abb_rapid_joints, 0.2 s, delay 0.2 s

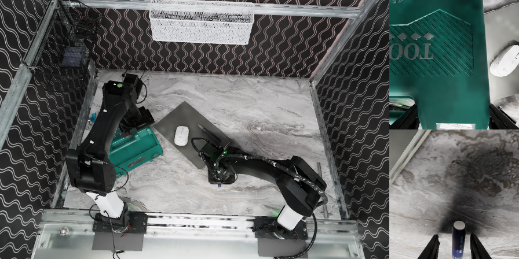R joints 53 101 59 -47 0 50, 179 -69 18, 1 2 -100, 5 -100 -2, 37. L joints -9 99 96 -85 7 -38, 312 242 180, 0 -11 -99, 51 -86 9, 74. Camera -110 44 989, 47 -1 -88, 3 -100 2
T_ROB_R: MoveAbsJ [53.3,100.6,59.2,-47.5,0.2,49.9], vmax, fine, tool0;
T_ROB_R: g_MoveTo 36.8;
T_ROB_L: MoveAbsJ [-8.6,99.4,95.7,-85.1,6.6,-38.4], vmax, fine, tool0;
T_ROB_L: g_MoveTo 73.9;

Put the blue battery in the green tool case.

T_ROB_R: MoveAbsJ [53.3,101.4,58.2,-47.1,-0.1,49.9], vmax, fine, tool0;
T_ROB_R: g_MoveTo 35.4;
T_ROB_L: MoveAbsJ [-7.9,100.6,98.8,-82.3,-2.0,-35.7], vmax, fine, tool0;
T_ROB_L: g_MoveTo 70.7;
